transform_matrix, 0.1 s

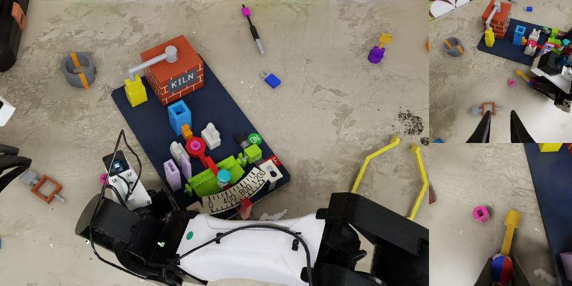R 257 134 22, 64 30 -71, 43 -90 1, 22. L 262 267 185, 55 -48 -68, -65 -76 1, 22. Camera 11 17 709, 46 -3 -89, -3 -100 2
right matrix: 0.642 0.427 0.637 0.257 0.308 -0.904 0.295 0.134 0.702 0.007 -0.712 0.022; gripper: 0.022
left matrix: 0.521 -0.650 0.554 0.262 -0.437 -0.760 -0.480 0.267 0.733 0.008 -0.680 0.185; gripper: 0.022

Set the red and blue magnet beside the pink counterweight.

right matrix: 0.640 0.427 0.639 0.257 0.300 -0.904 0.303 0.134 0.707 -0.002 -0.707 0.027; gripper: 0.000
left matrix: 0.521 -0.650 0.554 0.262 -0.438 -0.760 -0.480 0.267 0.733 0.007 -0.680 0.185; gripper: 0.023
